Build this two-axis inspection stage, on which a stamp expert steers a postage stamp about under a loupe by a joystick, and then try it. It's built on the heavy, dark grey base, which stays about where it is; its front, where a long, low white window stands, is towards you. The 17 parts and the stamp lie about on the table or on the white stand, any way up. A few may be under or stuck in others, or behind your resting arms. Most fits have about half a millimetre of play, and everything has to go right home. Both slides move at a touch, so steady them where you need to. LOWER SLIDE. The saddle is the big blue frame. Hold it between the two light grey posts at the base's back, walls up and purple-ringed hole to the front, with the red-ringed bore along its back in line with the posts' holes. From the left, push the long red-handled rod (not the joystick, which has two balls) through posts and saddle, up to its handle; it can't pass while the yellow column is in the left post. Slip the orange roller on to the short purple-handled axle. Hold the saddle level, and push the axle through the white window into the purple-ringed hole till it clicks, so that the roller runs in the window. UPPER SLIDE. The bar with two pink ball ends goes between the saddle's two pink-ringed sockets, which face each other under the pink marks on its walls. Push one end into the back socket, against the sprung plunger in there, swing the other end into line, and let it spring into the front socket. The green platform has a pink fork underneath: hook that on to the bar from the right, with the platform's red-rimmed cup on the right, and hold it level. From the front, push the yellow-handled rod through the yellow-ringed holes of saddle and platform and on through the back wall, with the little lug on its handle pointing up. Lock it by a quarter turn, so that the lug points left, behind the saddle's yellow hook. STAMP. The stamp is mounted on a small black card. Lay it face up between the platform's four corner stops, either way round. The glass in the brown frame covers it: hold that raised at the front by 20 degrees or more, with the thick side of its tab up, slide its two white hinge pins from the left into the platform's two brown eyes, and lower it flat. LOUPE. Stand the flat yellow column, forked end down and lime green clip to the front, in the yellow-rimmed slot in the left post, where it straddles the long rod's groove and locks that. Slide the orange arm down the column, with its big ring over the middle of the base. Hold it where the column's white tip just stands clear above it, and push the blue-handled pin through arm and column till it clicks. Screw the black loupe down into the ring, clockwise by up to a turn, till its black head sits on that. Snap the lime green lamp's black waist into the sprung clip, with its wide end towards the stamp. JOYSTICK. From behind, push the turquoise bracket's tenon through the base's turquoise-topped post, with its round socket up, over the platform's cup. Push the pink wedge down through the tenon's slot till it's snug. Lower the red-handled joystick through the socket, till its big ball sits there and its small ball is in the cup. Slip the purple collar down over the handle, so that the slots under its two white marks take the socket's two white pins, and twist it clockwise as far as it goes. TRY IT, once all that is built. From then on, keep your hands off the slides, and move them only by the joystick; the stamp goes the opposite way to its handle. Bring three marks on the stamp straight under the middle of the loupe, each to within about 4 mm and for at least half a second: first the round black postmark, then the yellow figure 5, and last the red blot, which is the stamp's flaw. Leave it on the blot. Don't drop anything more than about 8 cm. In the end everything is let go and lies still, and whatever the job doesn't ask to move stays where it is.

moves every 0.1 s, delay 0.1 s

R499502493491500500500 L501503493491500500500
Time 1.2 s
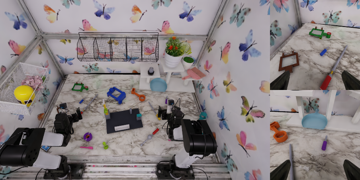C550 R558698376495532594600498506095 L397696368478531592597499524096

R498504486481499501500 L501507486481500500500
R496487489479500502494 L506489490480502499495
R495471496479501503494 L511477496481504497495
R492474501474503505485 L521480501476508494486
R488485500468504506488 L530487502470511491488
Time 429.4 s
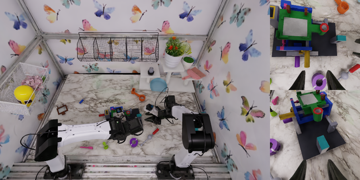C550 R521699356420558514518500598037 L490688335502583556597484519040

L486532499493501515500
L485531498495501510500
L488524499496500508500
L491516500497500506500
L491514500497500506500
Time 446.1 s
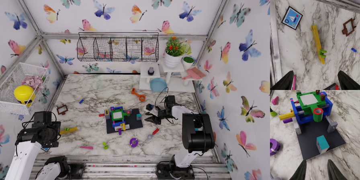C550 R521699356420558514518500598037 L391687321478591534491463593082

L493502464492478488500
L497501465493478487500
L494501467496469486500
L491501470498462486500
L479508486501457487500
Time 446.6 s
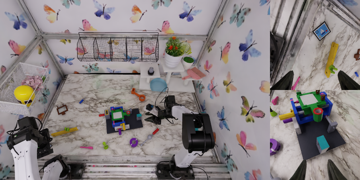C550 R521699356420558514518500598037 L385689309480596519457474587082

L469514502503456489500
L468525514502462490500
L469532520501467492500
L477531518501478494500
L482527513501486495500
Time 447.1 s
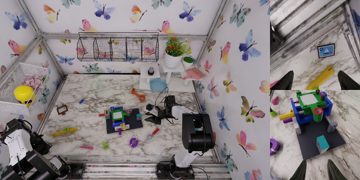C550 R521699356420558514518500598037 L373700308491599504416490554082

L483519512502492498500
L483517512502495499500
L489517508500496496500
L494516503498496494500
L499509500498496495500
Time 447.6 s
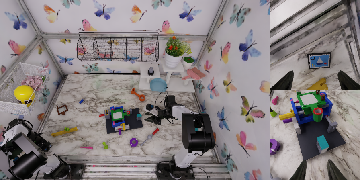C550 R521699356420558514518500598037 L367709313493600502413493548082

L501502500500497497500
L501496500501497499500
L502496500501497498500
L502496499501497498500
L502496499501497498500
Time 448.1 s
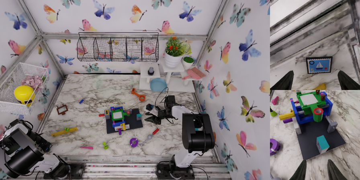C550 R521699356420558514518500598037 L366712313496600500412497548082

L502496499500498498500
L502496499
L502497499
L502499499
L502499499
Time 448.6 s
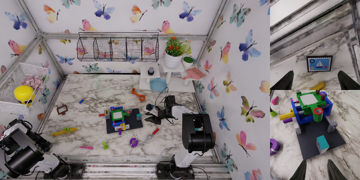C550 R521699356420558514518500598037 L366711313498600500411498546082

hold
hold
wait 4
L495504507502500501500
L490508513503500502500
L492510512502500501500
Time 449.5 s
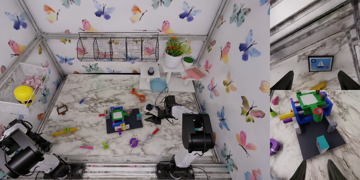C550 R521699356420558514518500598037 L366711313498600500411498545082

L495512509500500499500
L495513508501500500500
L493514509502500501500
L493513509503500502500
L498513505501500501500
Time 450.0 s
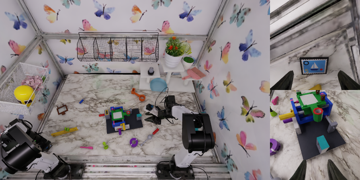C550 R521699356420558514518500598037 L364714316497600502410496544082

L503513500499500499500
L508515496497501497500
L510515494497501496500
L509515495497501496500
L507516497498501497500
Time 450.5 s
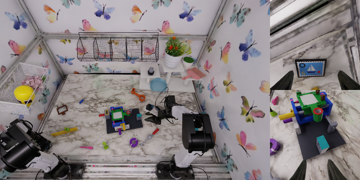C550 R521699356420558514518500598037 L363716316497600503410496544082

L505514498498501498500
L506512498498501498500
L505510498
L505509498
L506509497498501498500
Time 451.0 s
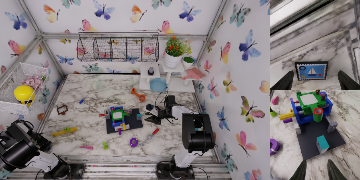C550 R521699356420558514518500598037 L363717316497600502410496544082

L506509497498501498500
L505508497
L503505499
hold
hold
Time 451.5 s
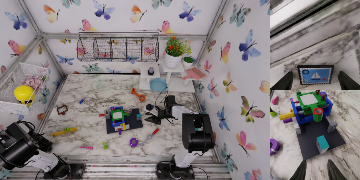C550 R521699356420558514518500598037 L365719315499600501410499544082

hold
L500501500500500500495
L500501499500500500495
L501501499500500499494
L501501499500500499494
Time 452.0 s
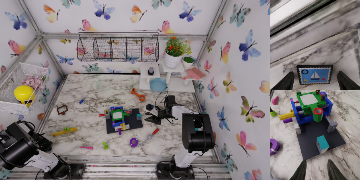C550 R521699356420558514518500598037 L364719316498600501410498544078

L501501499500500499494
L501501499500500499494
L501501499500500499494
L502501498500500499494
L502501498499500499494
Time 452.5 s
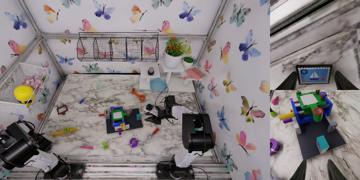C550 R521699356420558514518500598037 L364719316498600501410498544068

L502501498499500499494
L502501498499500499494
L502501498499500499494
L503501497499500499494
L503501497499500498494
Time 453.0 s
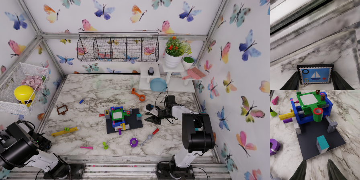C550 R521699356420558514518500598037 L364719316497600501410497544059

L503501497499500498494
L504501497499500498494
L503501497499500498495
L504501497499500498495
L504501497499500498507
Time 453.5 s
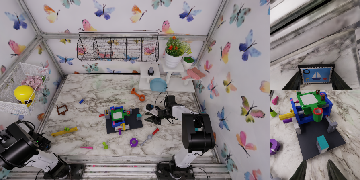C550 R521699356420558514518500598037 L364719316497600502410497544055

L504501497
L503501497
L504501497
L504501497
L504501497
L503501497
L504501497
L514489487496500495500
L524477477493500491500
L532467471494500492500
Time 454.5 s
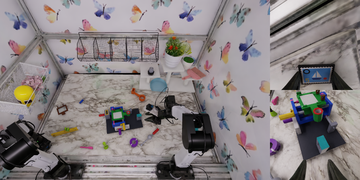C550 R521699356420558514518500598037 L365719315499600500410499544055

L531460474497500496500
L519462485503500502500
L511470493505501505500
L505482497503501504500
L502489499502501503500
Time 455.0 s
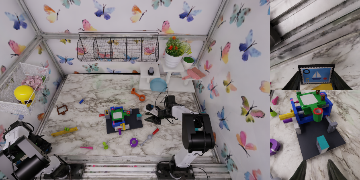C550 R521699356420558514518500598037 L373708308501600499410502544055

L500494500
L498494500
L497494501
L497494501
L497495502
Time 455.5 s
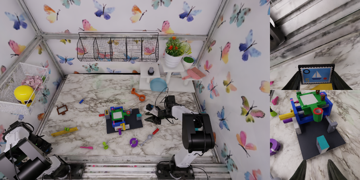C550 R521699356420558514518500598037 L374706307501600499410501544055

L497496502
L497497502
L497498501
L498498501
L498498501
L498498501
